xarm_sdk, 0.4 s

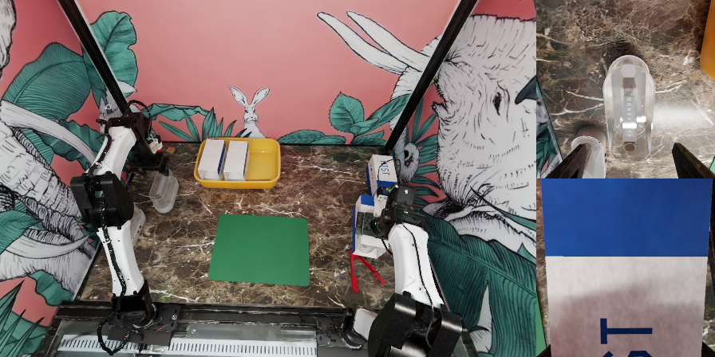R 281 -368 144, 41 -4 -91, -13 -99 -2, 79. L 441 386 144, 8 1 -100, 5 -100 -1, 79. Camera -106 -73 878, 60 5 -80, 8 -100 0
right.set_servo_cartesian([280.9, -367.9, 143.9, -178.8, -24.3, -8.1])
right.set_gripper_position(707)
left.set_servo_cartesian([440.6, 385.7, 144.4, -179.6, -4.7, 2.8])
left.set_gripper_position(711)

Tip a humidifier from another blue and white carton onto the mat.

right.set_servo_cartesian([276.9, -316.7, 153.6, -178.9, -27.6, -6.7])
right.set_gripper_position(672)
left.set_gripper_position(718)
